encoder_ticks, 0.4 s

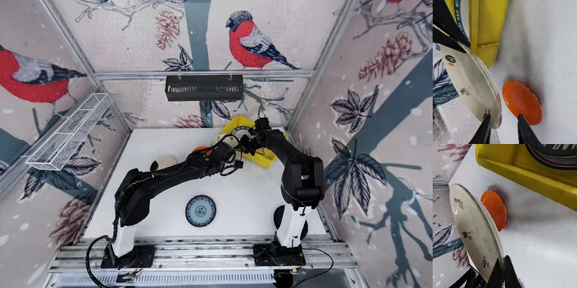R joints 5 113 90 -40 -37 34, 453 -164 152, 30 65 -70, -21 -67 -71, 5. L joints -51 120 99 -29 -28 62, 398 -74 152, 72 -14 -69, -66 18 -73, 30. Camera -52 -56 795, 64 0 -77, -1 -100 -1
2102,3329,3068,1594,1625,2434,5,1465,3414,3169,1721,1732,2759,30

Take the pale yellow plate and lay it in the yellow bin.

2102,3328,3067,1571,1594,2435,0,1463,3409,3169,1714,1734,2759,31
